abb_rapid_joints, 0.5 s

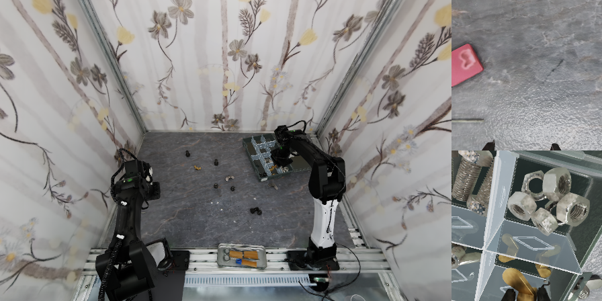R joints 10 123 104 -66 0 70, 430 -219 81, 8 2 -100, -86 -51 -8, 14. L joints 20 64 50 -55 5 8, 237 376 137, 37 5 -93, 17 -98 1, 40. Camera -130 69 884, 63 -1 -77, 0 -100 2
T_ROB_R: MoveAbsJ [10.4,122.7,104.2,-65.9,-0.3,70.1], vmax, fine, tool0;
T_ROB_R: g_MoveTo 13.8;
T_ROB_L: MoveAbsJ [20.4,64.4,50.4,-54.5,5.3,7.6], vmax, fine, tool0;
T_ROB_L: g_MoveTo 39.9;

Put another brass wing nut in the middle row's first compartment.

T_ROB_R: MoveAbsJ [10.5,130.4,106.7,-65.7,-0.6,70.0], vmax, fine, tool0;
T_ROB_R: g_MoveTo 0.0;
T_ROB_L: g_MoveTo 40.1;
